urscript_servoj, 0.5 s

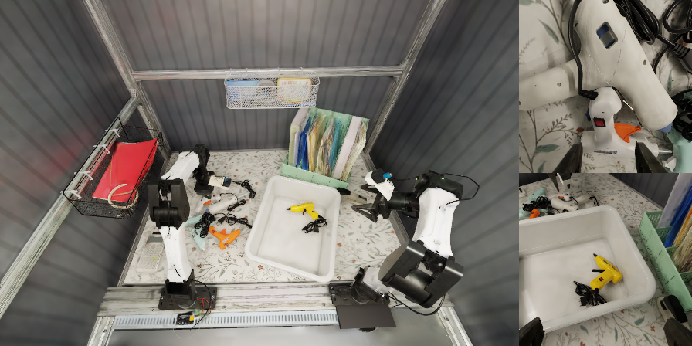R joints -37 74 73 -89 -58 -90, 240 -304 267, 49 69 -53, 82 -58 0, 93. L joints -3 123 105 -73 4 94, 409 267 81, -3 -9 -100, -99 10 2, 46. Camera -150 33 875, 64 0 -77, -2 -100 -2
servoj([-0.6517, 1.2904, 1.2697, -1.5507, -1.0179, -1.5699]) # right
rq_move(1) # right
servoj([-0.0507, 2.1440, 1.8303, -1.2828, 0.0771, 1.6356]) # left
rq_move(130) # left

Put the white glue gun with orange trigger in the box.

servoj([-0.0646, 2.1644, 1.6785, -1.0944, 0.0853, 1.6004]) # left
rq_move(133) # left
